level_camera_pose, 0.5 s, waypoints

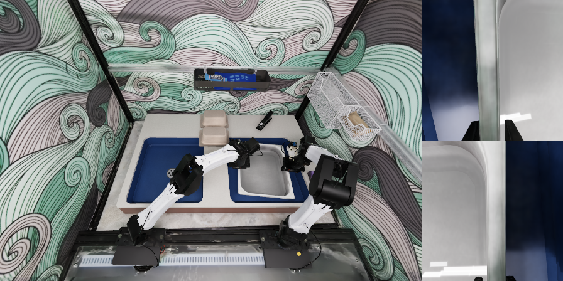R 416 803 466, -11 97 22, 99 13 -10, 23. L 170 806 489, 16 94 29, 99 -14 -9, 24. Camera 857, 2 77 63, 100 -2 0
R604701366489597522599513490023 L543702372516594529599486491024

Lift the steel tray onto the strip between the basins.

R604697367489596527599513494000 L543698371515592535599486494000
